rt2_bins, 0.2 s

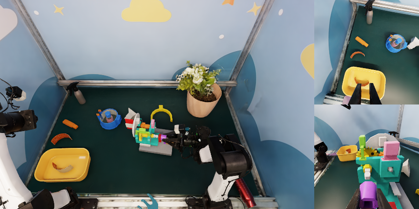R 282 -107 146, 16 99 -2, 99 -16 -5, 26. L 239 406 370, 63 12 -77, 20 -98 0, 14. Camera -117 -63 898, 63 0 -77, 0 -100 0

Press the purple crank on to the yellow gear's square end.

0 128 128 128 128 128 128 254 128 128 128 128 128 128 218
